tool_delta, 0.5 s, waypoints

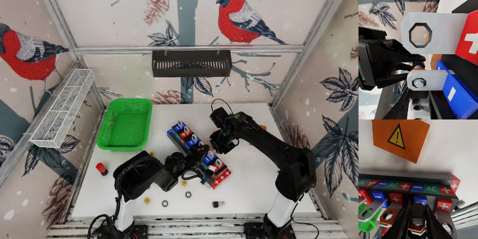R 178 746 437, -13 99 11, 60 17 -78, 26. L 128 749 438, 79 1 61, -1 100 -1, 31. Camera 887, 0 77 64, 100 0 0

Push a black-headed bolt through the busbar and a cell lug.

R480500500500499500474 L500500500500500500469
